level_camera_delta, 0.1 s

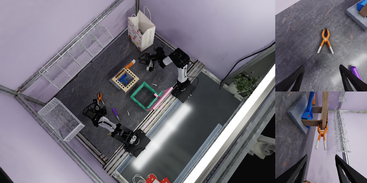R 23 1379 656, -98 8 -17, -8 -100 -3, 66. L -313 1422 254, -16 79 59, 98 5 19, 82. Camera 1498, 0 96 27, 100 0 0

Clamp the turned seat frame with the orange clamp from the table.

R500500500500500500501 L506511505504504495501
